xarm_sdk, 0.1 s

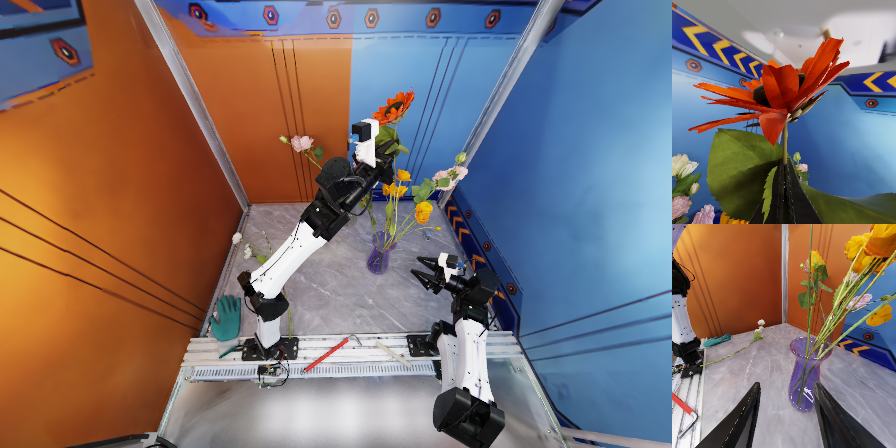R 198 -219 252, 57 82 -1, 82 -57 1, 56. L 323 -86 625, 63 -68 39, -77 -62 17, 3. Camera -133 59 878, 64 -1 -77, -2 -100 -1
right.set_servo_cartesian([198.0, -219.4, 251.9, 158.3, -89.1, 76.8])
right.set_gripper_position(506)
left.set_servo_cartesian([322.7, -86.4, 624.8, 23.1, -65.0, 107.7])
left.set_gripper_position(30)

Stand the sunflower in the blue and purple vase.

right.set_servo_cartesian([197.9, -219.4, 251.9, 156.3, -89.1, 78.9])
right.set_gripper_position(505)
left.set_servo_cartesian([322.4, -96.5, 624.6, 18.7, -63.9, 109.7])
left.set_gripper_position(0)
